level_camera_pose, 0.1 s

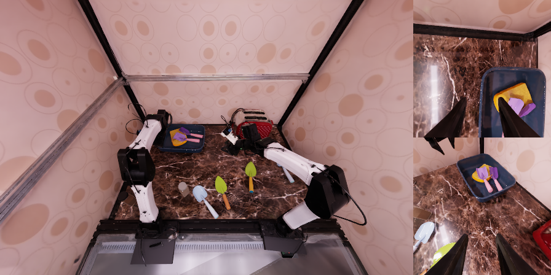R 108 601 437, -66 64 40, 53 1 85, 45. L -307 635 492, -41 90 17, 2 -18 98, 50. Camera 798, 0 77 64, 100 0 0
R527650359434564540553501585045 L423659373459590517502482598050

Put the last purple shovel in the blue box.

R527650359434564540553501585046 L424657367459591512502488599050
